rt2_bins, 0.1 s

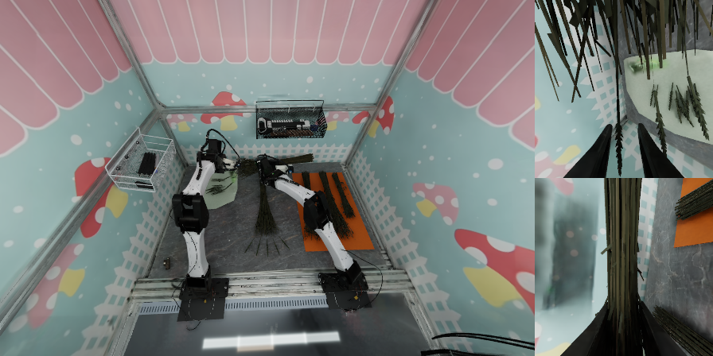R 580 -46 181, 86 -41 -32, -39 -10 -92, 37. L 567 271 193, 65 5 -76, -76 11 -64, 34. Camera -126 55 884, 65 -4 -76, -5 -100 2

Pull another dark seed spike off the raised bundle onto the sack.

0 128 128 128 128 128 128 255 128 128 128 128 128 128 200
